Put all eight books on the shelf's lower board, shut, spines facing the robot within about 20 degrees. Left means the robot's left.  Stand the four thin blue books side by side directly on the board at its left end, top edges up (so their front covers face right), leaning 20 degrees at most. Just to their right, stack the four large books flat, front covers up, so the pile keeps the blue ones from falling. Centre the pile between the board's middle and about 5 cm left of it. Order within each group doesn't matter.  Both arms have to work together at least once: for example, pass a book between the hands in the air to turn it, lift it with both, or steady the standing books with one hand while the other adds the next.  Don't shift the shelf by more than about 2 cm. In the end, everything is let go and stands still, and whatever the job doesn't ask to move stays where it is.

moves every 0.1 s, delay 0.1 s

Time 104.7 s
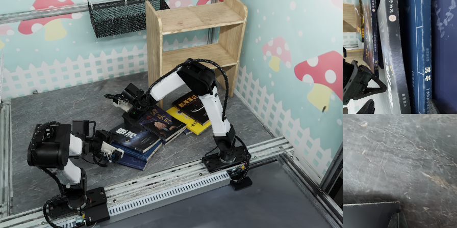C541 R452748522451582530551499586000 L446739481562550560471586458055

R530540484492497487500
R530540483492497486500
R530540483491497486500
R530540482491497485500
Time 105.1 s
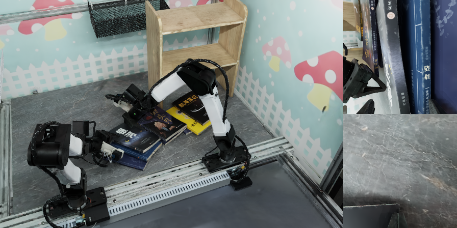C541 R451748522449580532551499586000 L446740481562550560471586458055

R531540482491497484500
R531540482491497484500
R531540482491497484500
R531540482491497484500
R531540482491497484500
R531540482491497484500
R531540482491497484500 L499500502500502500500
R531540482490497484500 L499501503500503501500
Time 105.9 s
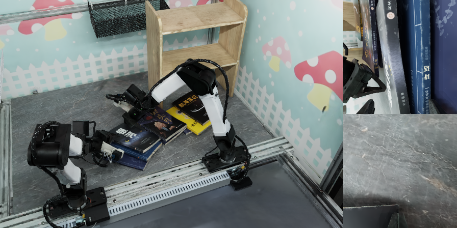C541 R451748522448579532551499586000 L446740481562551560471586458055

R531540482490497484500 L505499509503503498500
R531540482490497484500 L511494516506503494500
R531540481490497484500 L516489522510502490500
R531540481490497484500 L519485524514501486500
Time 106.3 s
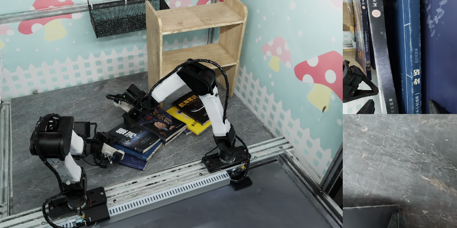C541 R451748522448579532551499586000 L447744482563552558472585455055

R531540481490497484500 L519485524512501488495
R531540481490497484500 L518485522509500490495
R531540482490497484500 L514486517506500494488
R531540482490497484500 L508486516505499496490
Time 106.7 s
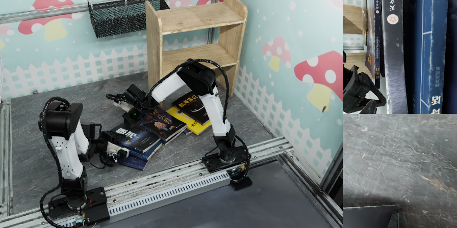C541 R451748522448579532551499586000 L453744487569542560480590460049

R531540482490497484500 L502485514508498495482
R531540481490497484500 L499485513511497494487
R526533483490497484500 L498485511514497492480
R521525486490497484500 L497484508515497491485
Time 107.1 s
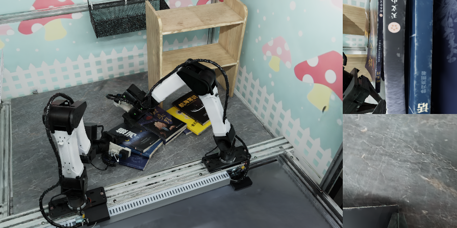C541 R451748522448579532552499586000 L455744488570537561484591462028

R518519487490497484500 L497486506511497493480
R514512488491497485500 L497488504506497495483
R526506484492497487500 L494486504505498496477
R536499480493497490500 L492485505506498497477
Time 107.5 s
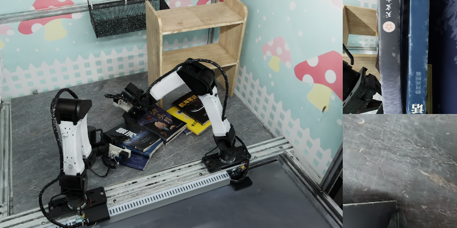C541 R453748522454584529551498586000 L455743488571529564488595470024

R546491476493497490500 L490485504507498497477
R549484475493497490500 L489485504507498498490
R543476478495497492500 L490484504508499498490
R528478485497497496500 L494484504507500498490
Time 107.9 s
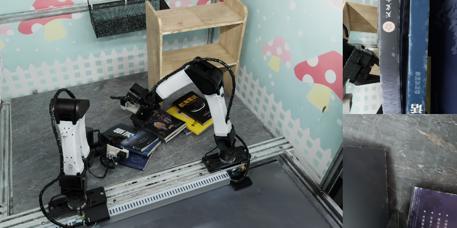C541 R465747516462589524551498586000 L452743487570529566490595470023

R529477485496497495500 L495483503508501498490
R532478483495497494500 L495481503508502498490
R538475480495497493500 L493480502509502498490
R532478482495498494500 L495480502509502498490
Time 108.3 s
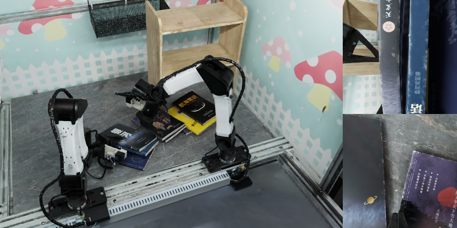C541 R473740512465591522550498586000 L449743487569529567490595470023

R531478482495498493500 L495478502510503499490
R531481482495498493500 L496477502510504499490
R530479482495498493500 L496476502510504499490
R526478484495498495500 L498476502511505499490
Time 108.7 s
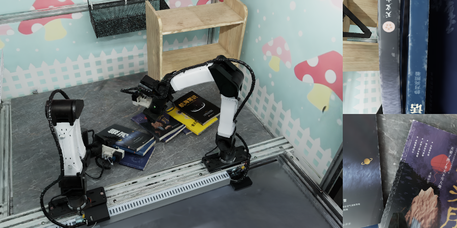C541 R481734508470593520550498587000 L447742486567529568491595469023

R523481486496498495500 L500476502512505499490
R515486490496498496500 L500472501513506499490
R508489493497498498500 L500468501513506500490
R503489496 L500466502514506500490
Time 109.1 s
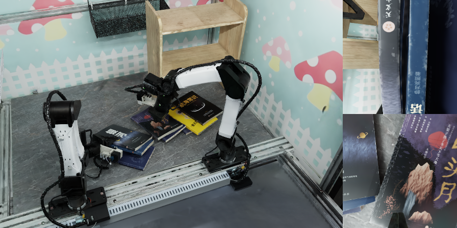C541 R488731505475595517550497587000 L445742486567529569492594468023

R500488497 L501467502514506500490
R498488498 L502472501511506500490
R498488498499498502500 L501473500510506500490
R497489498 L501474501511506500490
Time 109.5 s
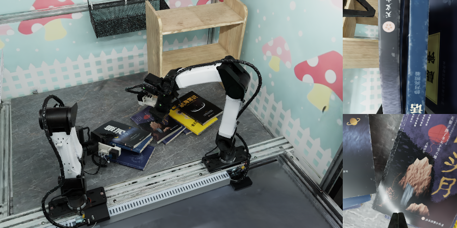C541 R488730504476596516550498587000 L444737486567526569491596472023

R499492498 L501479501509505500490
R500497499 L502484502508505500490
L502483503509505500490
L502481504510505501490
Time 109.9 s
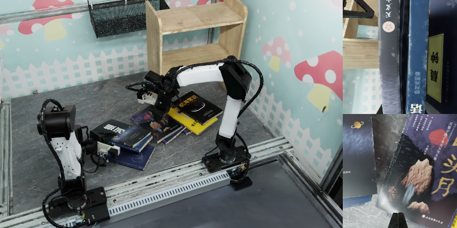C541 R488728504474595515548499587000 L444735485568526569492596472023

L502481504510504501490
L502481504510504501490
L502482505510504501490
L501486505508503501490
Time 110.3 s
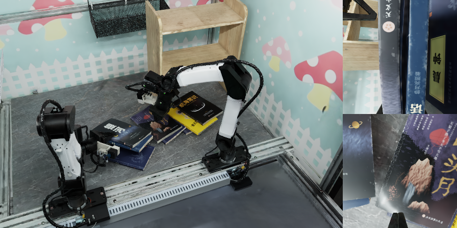C541 R488728503475596515548499588000 L444734485569524568491596475023

L500489505506501501490
L499493503504500500490
L499496502
hold
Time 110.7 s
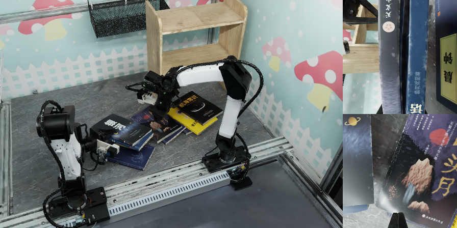C541 R488728503475596515548499588000 L444731486571520568490598481023

hold
L500502500
L500503500
L499503500
L500503500
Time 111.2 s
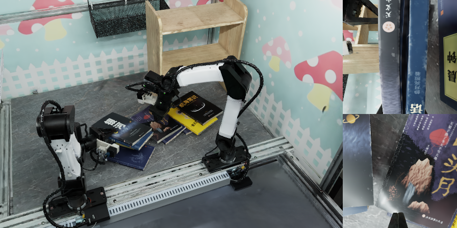C541 R488728504474596515548499588000 L444730486571519568490598482024

L500503500
hold
hold
hold
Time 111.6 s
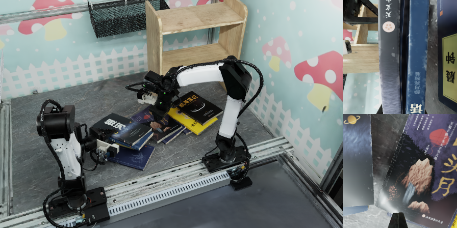C541 R488728504474595515548499588000 L444731486571520568491598481024

hold
hold
L496502502499498501490
L493503502498498502490
L489505504496497502490
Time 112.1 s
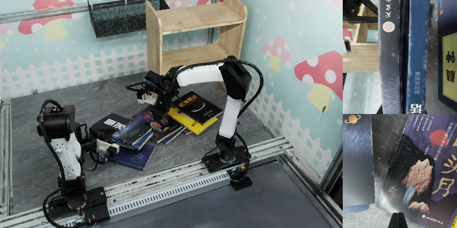C541 R488728504474595515548499588000 L444731486570520568491598481024

L486506505495496503490
L490514505493497504490
L495523502490499506490
R497500500 L499528500489500506490
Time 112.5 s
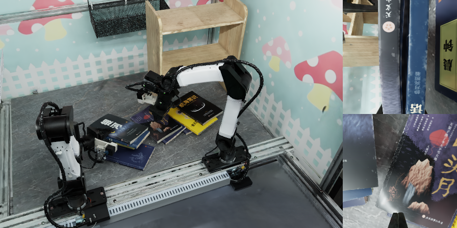C541 R488728504474595515548499588000 L440732488567524571490597477024

R494500500500500501500 L500529499489501505490
R486499502501500502500 L501524498492501503490
R480498502502500503500 L501517498496502502490
R471497502503500505500 L502508500497502503514
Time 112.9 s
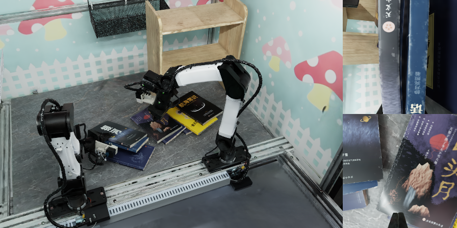C541 R485728504473595516548499588000 L440740488565534569487593467024

R467495503503500506500 L503500502499502505509
R464495504503500506500 L504498503496500509526
R463495505503500506500 L505502500491497513516
R463495505503501507500 L504508498485493516525
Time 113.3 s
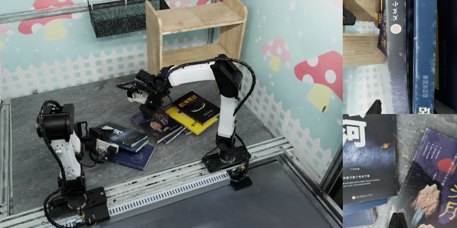C541 R475726505468593517546499589000 L441738490563535569482593469045

R464495505503501507500 L502515495480490517517
R467495504503501506500 L497522491477488518518
R468494504503501506500 L493525487475487518509
R476496503503501505500 L486526482475487516500
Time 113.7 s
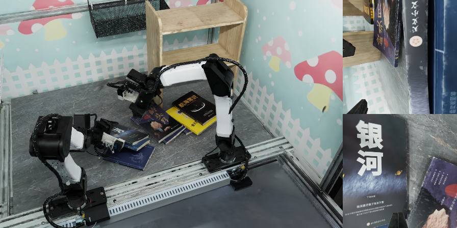C541 R464725506463591519544500590000 L444734492553548570471588462072

R483497503502501504500 L481526477475486513500
R491498503501501502500 L477525472478488511500
R495498502 L478522469481491509500
R497498502 L484518474485494507500
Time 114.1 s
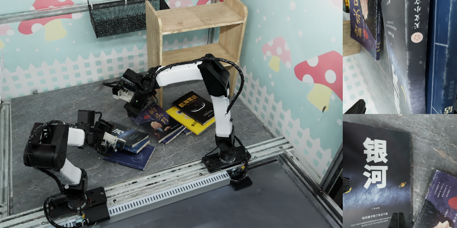C541 R459725506460589520544500590000 L440737489540563567467578446074

L486515476488497505500
L487514478489498504500
L487511478490499504500
R498500501 L491511480491500504500
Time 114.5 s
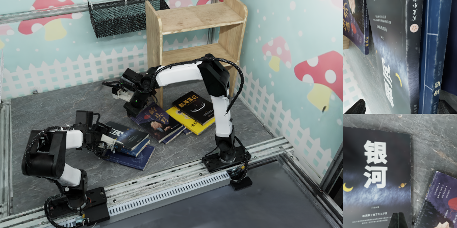C541 R459724506460589520544500590000 L437738485535568565468574440074

L494510481492501503500
L495510481491502503500
L495510481491501503500
L497508484491502502500
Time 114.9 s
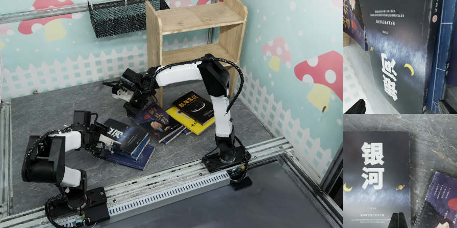C541 R458724507460589521545500589000 L435737484533568565467573441074

L500506487491502502500
L500507488491502502500
L500510487491502501500
L500514485490502501500
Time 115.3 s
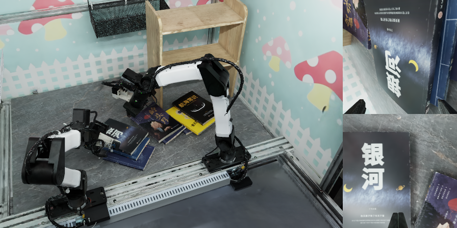C541 R458724507459589521545500589000 L435735485533568566467574441074

L500515484490502501500
L500514484490502501500
L500513484491502501500
L500512486491502501500
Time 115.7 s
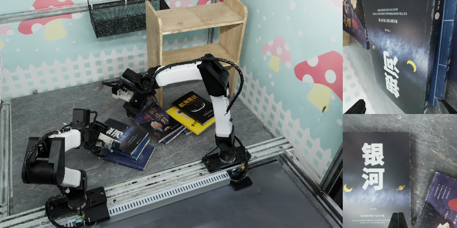C541 R458724507459589521545500589000 L435736484533569564466572440074

L500510488493501501500
L500507491495501501500
L500505494496500500500
L501503497
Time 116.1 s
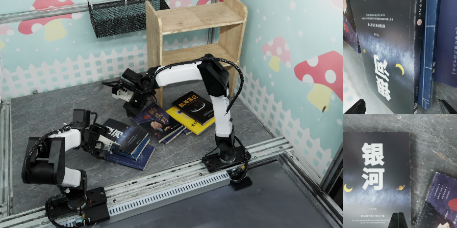C541 R458724507459589521545500589000 L435738481533573560465569436074

L501501499
hold
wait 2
R500506502 L501499505504502497494
R499512504 L502499509508504494494
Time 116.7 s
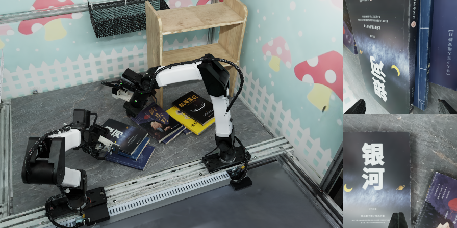C541 R458724507459589521545500589000 L435738481533574559465568435073

R499525507 L504500513511507492490
R500537510 L506502512513509491492
R503546510 L508504508511508493494
R503549513 L508503506510507495500
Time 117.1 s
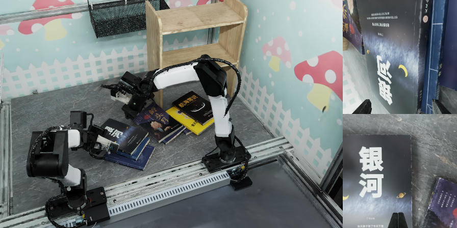C541 R456730508459588521545500589000 L435739484541567562469574441062

R503541509 L506505502508505497500
R502533505 L503509498506504498500
R505527501 L501512494504502499500
R508525500 L500511492503502500500
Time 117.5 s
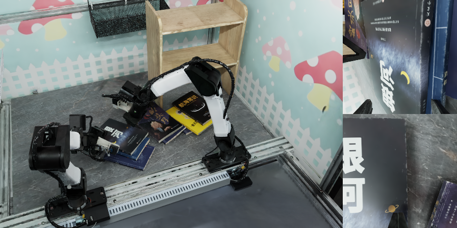C541 R456742511460589522546499589000 L436741485545562564469578446060

R509519499 L500508493503502500500
R511519499 L500509492
R515522497499498498500 L500511491
R518525496498498496500 L500512490
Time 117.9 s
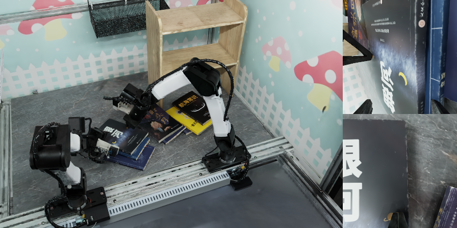C541 R455744511456587524546499589000 L436741485547559566469581450060

R521526495497498495500 L499515489
R523526493497498493500 L498518487496499501500
R525528492496498493500 L497518486495499502500
R527529490496498492500 L497520486494499502500
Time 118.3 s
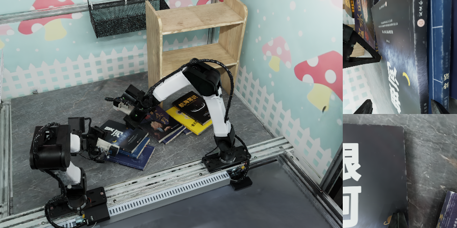C541 R454745512453584525546499589000 L437739486548555568469583454060

R529531489496498491500 L497520485493498502500
R530530489495498490500 L497522485492498502500
R530529489495498489500 L496522485492498502500
R530529488494498488500 L496522485492498502500
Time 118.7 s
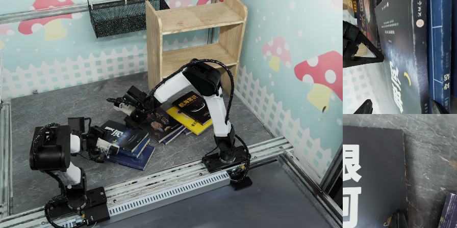C541 R454746513450583526546499589000 L437739486549554569469584456060

R530530488494498488500 L496521486491498502500
R530530488494498487500 L496521486491498501500
R530530488494498487500 L496521486490498501500
R530530488494498487500 L497521486490498501500
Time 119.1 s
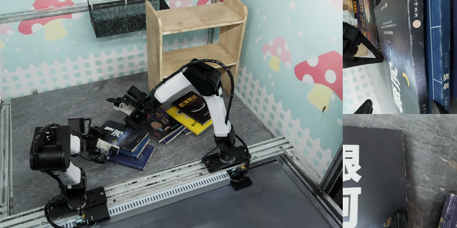C541 R454746513450582526546499589000 L437739486549554569469584456059

R531530488494498487500 L497519488491498502500
R531530488494498487500 L497519488491498501500
R533534487494498487500 L500519491491498501500
R536537486494498487500 L503519494491498500500
R536537486494498487500 L505514501494498499500
